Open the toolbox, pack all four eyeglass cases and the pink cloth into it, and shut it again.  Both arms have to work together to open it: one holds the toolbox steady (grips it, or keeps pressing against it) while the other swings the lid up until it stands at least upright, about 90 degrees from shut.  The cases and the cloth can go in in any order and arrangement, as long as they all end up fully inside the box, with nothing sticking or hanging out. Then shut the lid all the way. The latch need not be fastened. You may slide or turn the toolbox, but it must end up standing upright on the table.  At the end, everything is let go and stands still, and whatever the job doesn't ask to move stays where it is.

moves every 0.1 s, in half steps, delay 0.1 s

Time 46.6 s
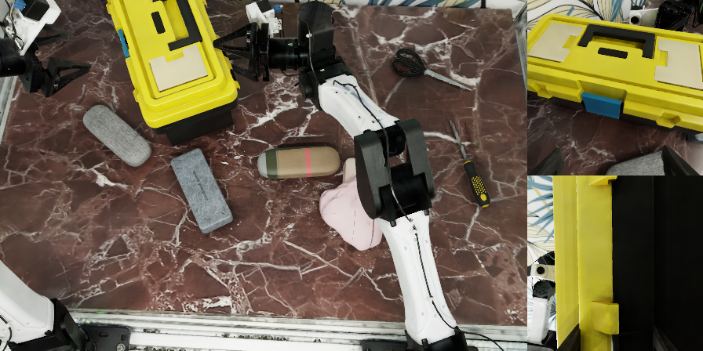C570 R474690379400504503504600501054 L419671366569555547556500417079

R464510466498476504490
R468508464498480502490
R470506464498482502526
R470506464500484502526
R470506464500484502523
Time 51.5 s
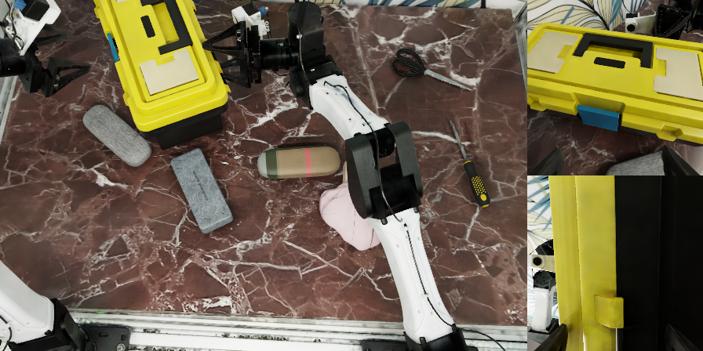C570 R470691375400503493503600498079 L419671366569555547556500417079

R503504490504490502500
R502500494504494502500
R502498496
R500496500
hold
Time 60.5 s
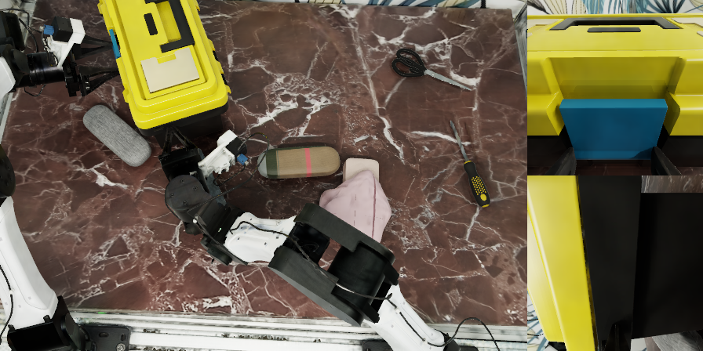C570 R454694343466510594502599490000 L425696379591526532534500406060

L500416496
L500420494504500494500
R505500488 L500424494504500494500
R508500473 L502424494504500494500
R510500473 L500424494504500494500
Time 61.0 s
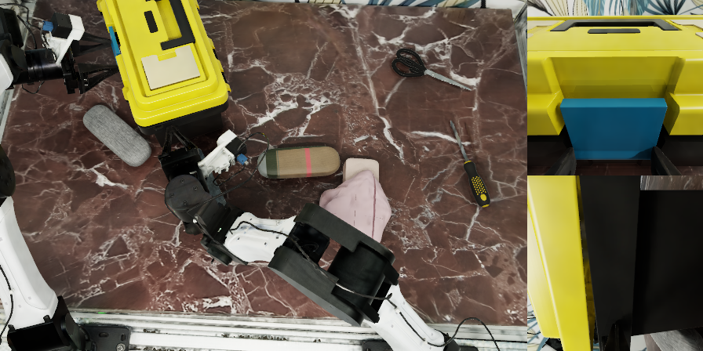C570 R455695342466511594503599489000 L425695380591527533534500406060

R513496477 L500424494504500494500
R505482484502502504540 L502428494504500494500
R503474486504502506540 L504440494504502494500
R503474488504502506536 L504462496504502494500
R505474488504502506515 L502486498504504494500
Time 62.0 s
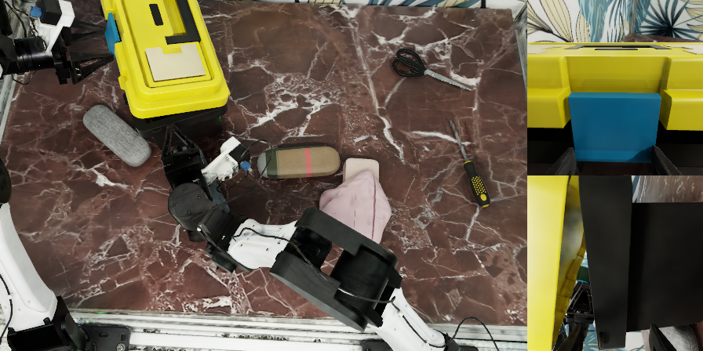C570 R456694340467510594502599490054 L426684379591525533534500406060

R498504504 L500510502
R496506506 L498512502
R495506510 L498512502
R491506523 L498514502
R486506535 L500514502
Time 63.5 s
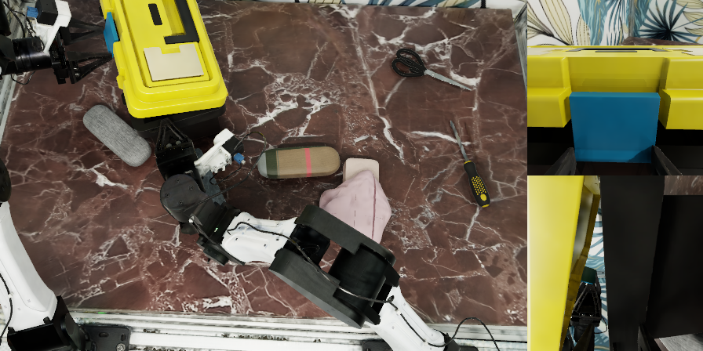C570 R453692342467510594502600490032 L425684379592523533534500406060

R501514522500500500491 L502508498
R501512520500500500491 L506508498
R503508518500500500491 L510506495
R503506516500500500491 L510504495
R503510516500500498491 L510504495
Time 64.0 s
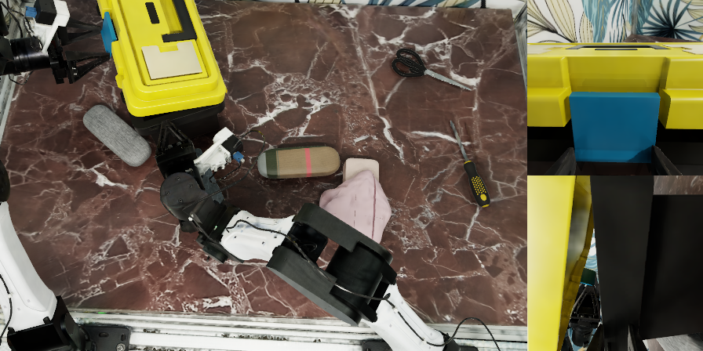C570 R453693343467509594501600491016 L424685380591524534535500406060

R503512516498500498492 L512504493
R503516514498500498493 L514502493
R503518512498500496495 L514502493
R505520512496500496495 L516500493
R505522512496500496495 L515500491
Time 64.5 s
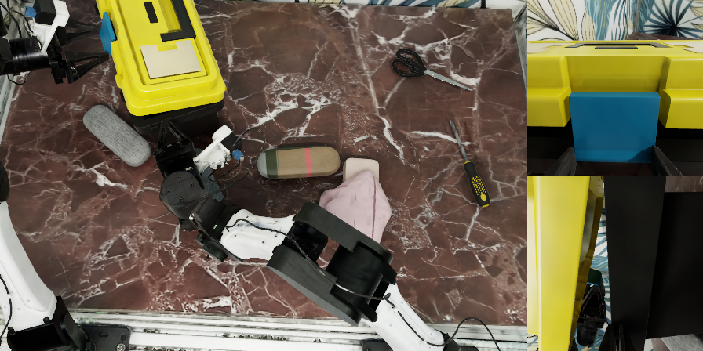C570 R453691344466507594500600493003 L423685380590525535536501407060

R505526512494500494500 L517500491
R505528510494500494500 L517498491500506496500
R505528510494500494500 L517498491500506496500
R505528510494500494500 L517498491500506496500
R507528512494500494500 L517498491500506496500
R505528510494500494500 L517498491500506496500
R505528510494500494500 L517498491500506496500
R505528510494500494500 L517498491500506496500
R505528510494500494500 L517498491500506496500
R505528510494500494500 L517498491500506496500
R505528510494500494500 L517498491500506496500
R505528510494500494500 L517498491500506496500
R505528510494500494500 L517498491500506496500
R507528512494500494500 L517498491500506496500
R505528510494500494500 L517498491500506496500
R505528510494500494500 L517498491500506496500
R505528510494500494500 L517498491500506496500
R504524502494500494500 L517498491500506496500
R502520492494500494500 L517498491500506496500
R505526486494500494540 L517498491500506496500
R507530480494500494540 L517498491500506496500
R507528480494500494540 L517498491
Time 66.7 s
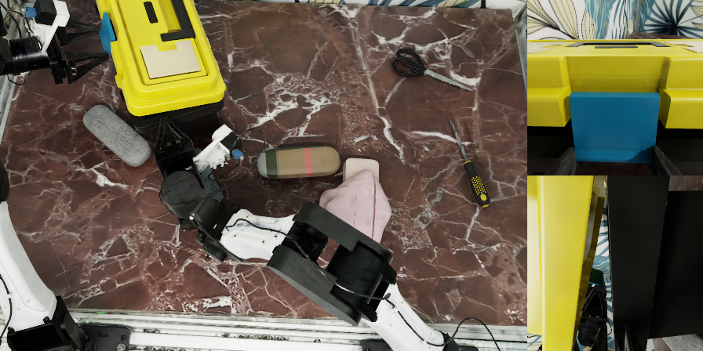C570 R453691344466507594500600493039 L423686380590526535536501407060

R507528480494500494519 L516498493
R505522482494500494511 L510496495
R503520482496500496500 L500496500
R503518484 L488496503
R503516484 L482496505
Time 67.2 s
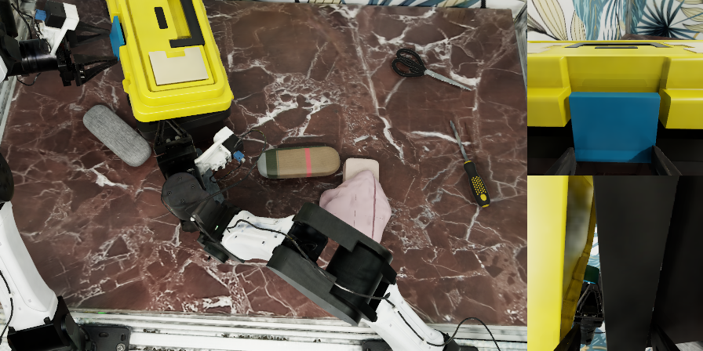C570 R453693343466509594502600491058 L427686378592524531532501405060

R503512486 L486496505
R501504490 L490498503
R500498494 L490498503
R498496494 L490498503
R498494494 L492498502
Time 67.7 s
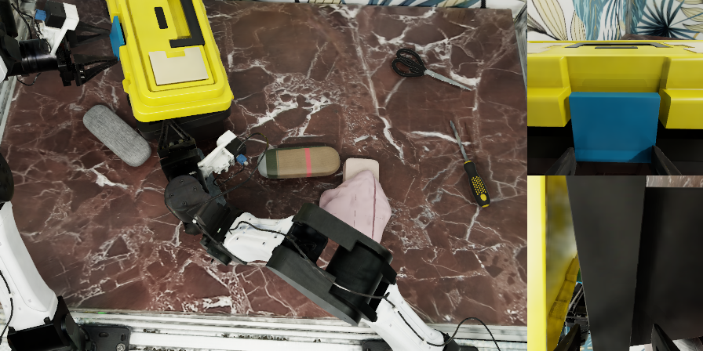C570 R454695343467510594503599490058 L427686378592524531532501405060

R498494494 L492498502
R498494496 L492498502
R500494500 L492498502
R500494502 L492498502
R500494502 L496500500
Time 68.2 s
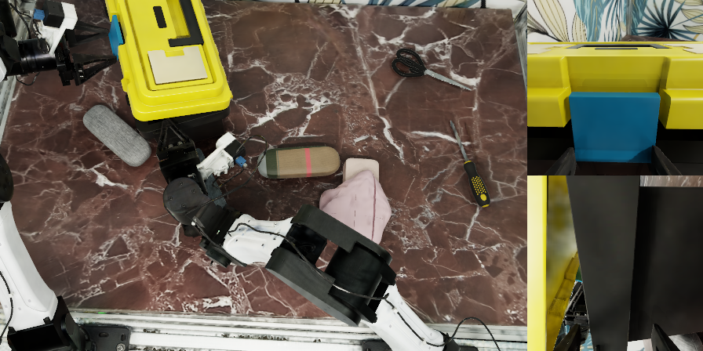C570 R454695342467511594503599490058 L427685379592523531532501405060

R500494502
R500494502
R500494502
R496492506500504500500
R495490512500510500500
R493490518500508500500
R489494521
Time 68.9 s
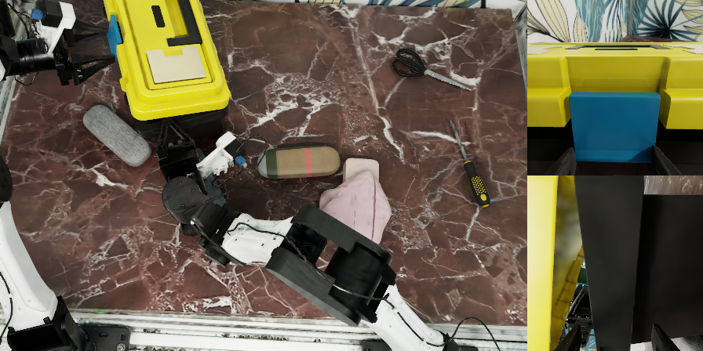C570 R454693343469509595501600491058 L426685379592523532532501405060

R491512517
R493518516
R495518516498502498495
R495518514498502498495
R495518512498502498491
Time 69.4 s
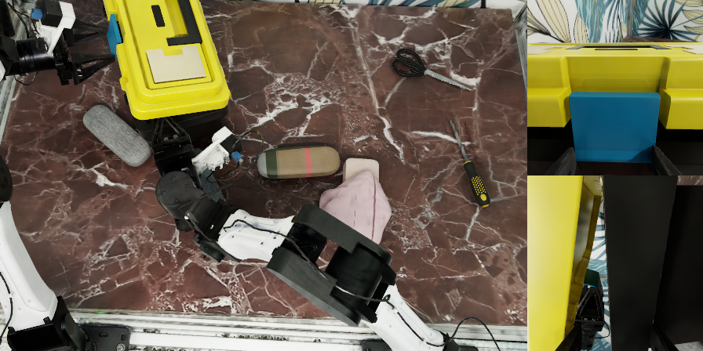C570 R453691344470509595501600491053 L426685379592523532533501405060

R497522510498502498491
R497518512498502498491
R497514512500502500491
R497512508500500500491
R498508504500500500491
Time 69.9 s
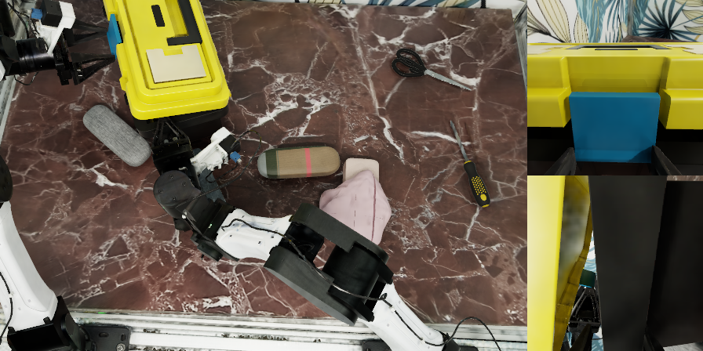C570 R452694345470510595502599490036 L426685379592523532533501405060

R500504504500500500491
R500500504500500500491
R500498504500500502491
R500498504500500502495
R500498504500500502495
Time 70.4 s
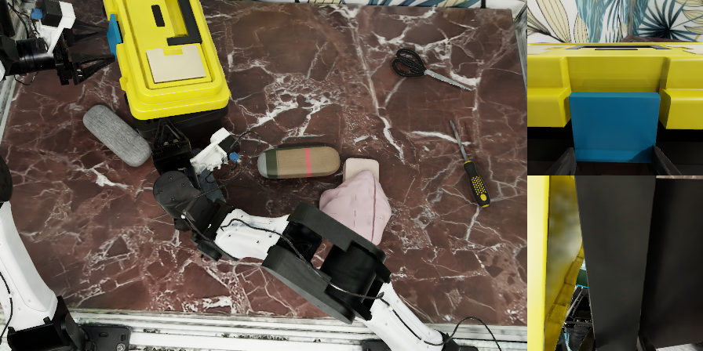C570 R452694345470511595503599489030 L426685379592523532533501405060

R500498504500500502495
R500498502500500500506
hold
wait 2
R500498502500500502508 L502494500500500502508
L504486500
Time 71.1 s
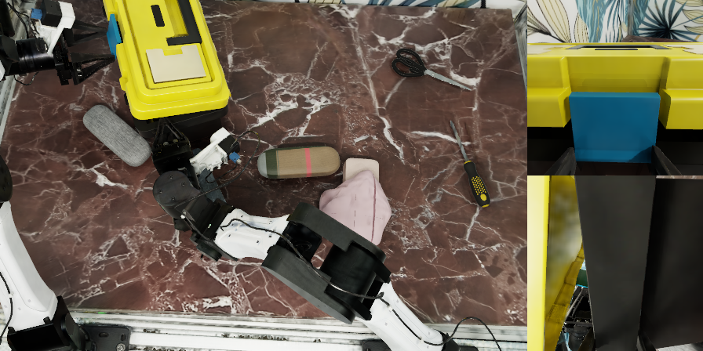C570 R452694345470511595503599489030 L426685379592523532533501406060

R502498502500498500500 L506474502
R504498502 L510460501
R504498502502496500500 L516440503
R506498502 L522420505
R508498500500494500500 L533392508
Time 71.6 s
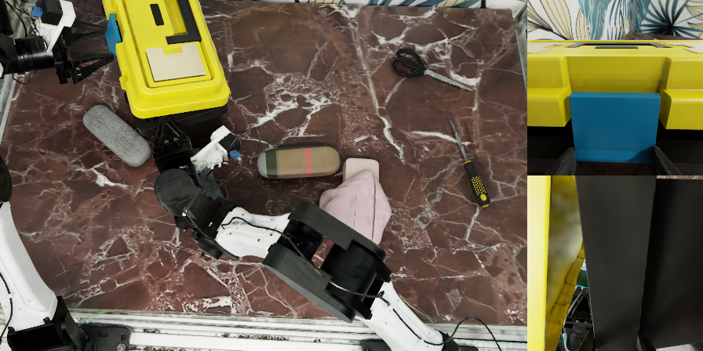C570 R452694346469511594502599490030 L426683380590527533535500406060

R510500497 L547370511504502494500
R510500493 L565356514503504492500
R509500489 L581348517505506490500
R509502487 L602350522507508490500
R507502486 L616356523509508489500
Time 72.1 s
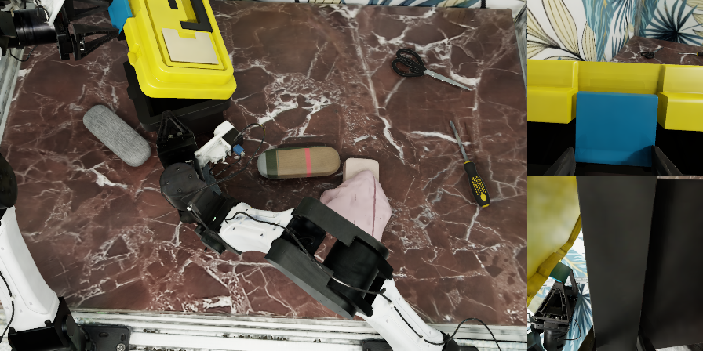C570 R454694348469510595501599490030 L434668384589530535537497407061

R505504482500494496500 L626372524509508489500
R505504480500492494500 L634386526509510489500
R503504480500492494500 L632410526509510487500
R503506480498492492500 L628434526511512485500
R503504482498494492500 L612462525509512483500
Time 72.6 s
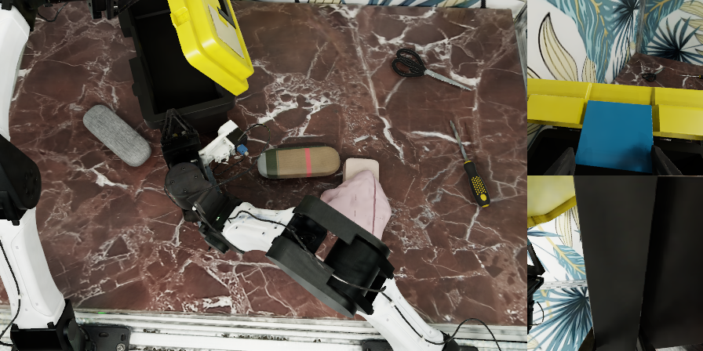C570 R455693348469508595499600491030 L453651390589527537539499408061

R505506484498494492500 L604476524509512483500
R503506482498492492500 L591486520507512484500
R503506482497492490500 L581494519507512486500
R501508480495492490500 L569500516505510490500
R499508478495492488500 L561504514505510492500
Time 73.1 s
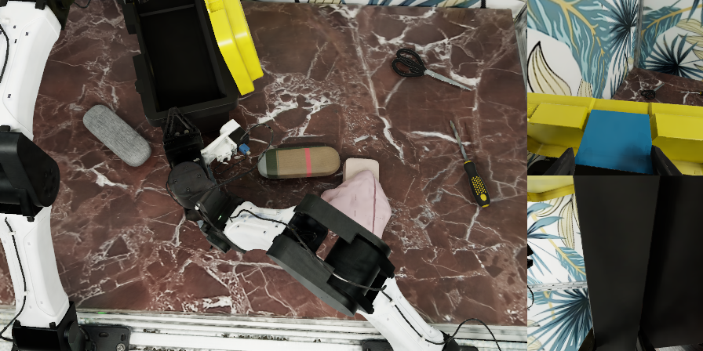C570 R456693349470507595497600492030 L465647394591521536537499407061

R497508478495492488500 L549508511504508494500
R497508478495492488500 L541510508504508494500
R497508480497492488500 L535510508504508494500
R497508484497494490500 L529512508504508496500
R495506488498496492500 L525512508504508496518
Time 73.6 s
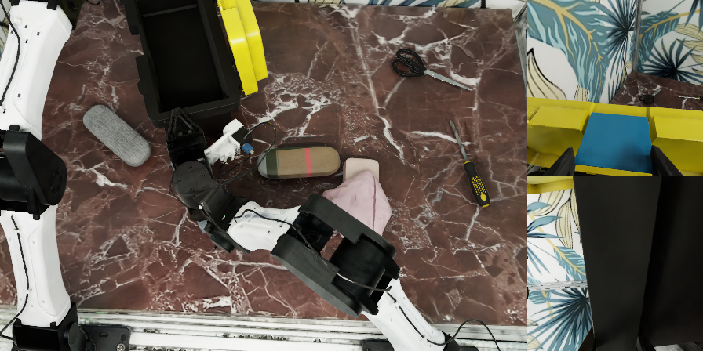C570 R457693348468509594499600490030 L468646394591520535536498407061

R493506490500498494500 L523514511506506496518
R494502492 L517510509508504498511
R496498494 L507494510514502499500
R496498494 L498484506516500499500
R496498496 L496488506514500501500
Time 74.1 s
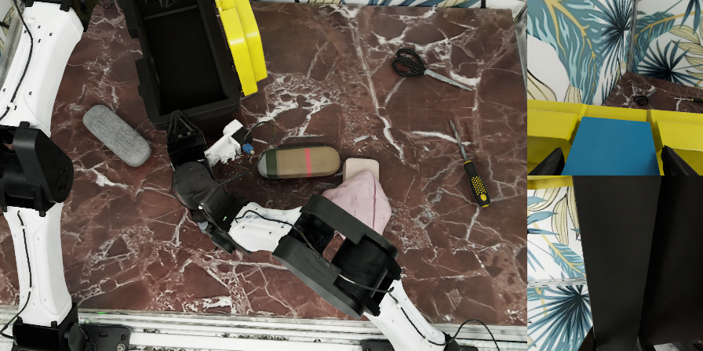C570 R457694348468511594503599490030 L472649394593518532533495406078

R496498496500500502522 L496492504510500501500
R498498498500500502522 L496496502
R500498502500500502513
R509496511
R511496513
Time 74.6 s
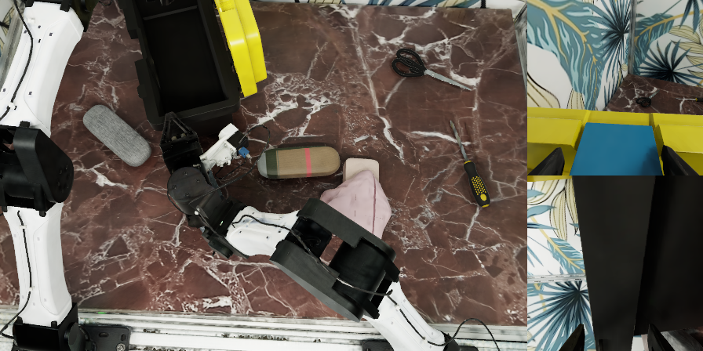C570 R455695345466511593504599489052 L472648395593517532533500406078

R511496511
R506496508
R506496506 L500504500
R504496504 L500506500
R502496502 L500506500
